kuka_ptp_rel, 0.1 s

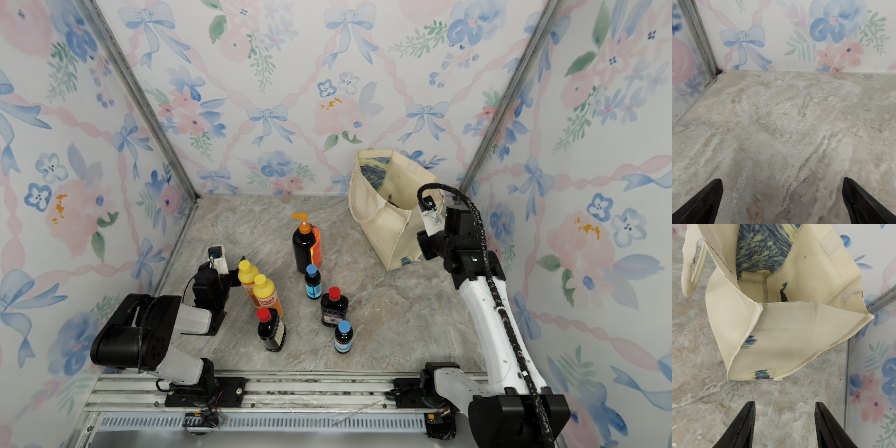R joints 1 64 67 -39 -1 -24, 341 -297 283, 79 3 -61, 27 -91 31, 41. L joints -2 88 13 59 -8 -1, 362 311 94, 95 10 -29, 10 -100 -2, 92. Camera -126 -41 889, 63 0 -78, 0 -100 1

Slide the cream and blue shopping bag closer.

R: PTP_REL {A1 -0.15, A2 2.90, A3 4.80, A4 -3.84, A5 -2.29, A6 -2.86}
R: GRIP(40.2)
